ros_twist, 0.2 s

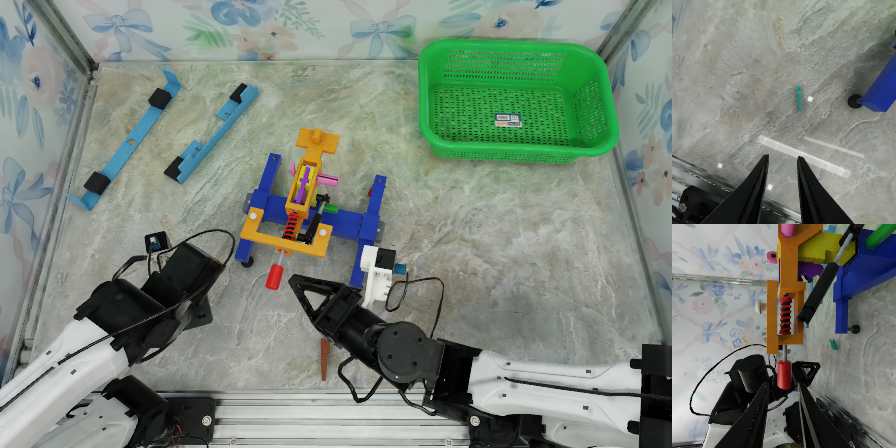R 172 55 213, 61 78 -10, -1 -12 -99, 31. L 176 261 94, 34 19 -92, 29 -95 -9, 31. Camera -2 0 844, 39 1 -92, 0 -100 -1

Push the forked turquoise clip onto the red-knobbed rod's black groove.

right_twist: {linear: {x: 0.000, y: 0.000, z: 0.000}, angular: {x: 0.00, y: 0.00, z: 0.00}}
right_gripper: {position: 0.031}
left_twist: {linear: {x: 0.029, y: -0.008, z: -0.036}, angular: {x: 0.01, y: -0.21, z: 0.01}}
left_gripper: {position: 0.032}
